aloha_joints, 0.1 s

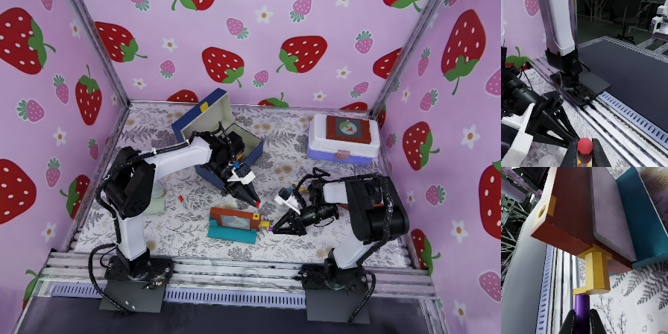R joints 11 92 31 -46 -67 -58, 129 -121 74, -29 88 -38, 70 -8 -71, 12. L joints -41 108 82 -62 75 89, 159 -48 207, -63 -73 -25, -75 66 0, 11. Camera -194 -42 911, 56 1 -83, 4 -100 1
[-0.707, 1.892, 1.430, -1.082, 1.317, 1.554, 0.12, 0.199, 1.611, 0.549, -0.811, -1.161, -1.018, 0.13]

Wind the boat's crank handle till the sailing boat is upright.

[-0.708, 1.897, 1.421, -1.070, 1.310, 1.550, 0.00, 0.201, 1.607, 0.550, -0.789, -1.200, -1.017, 0.09]
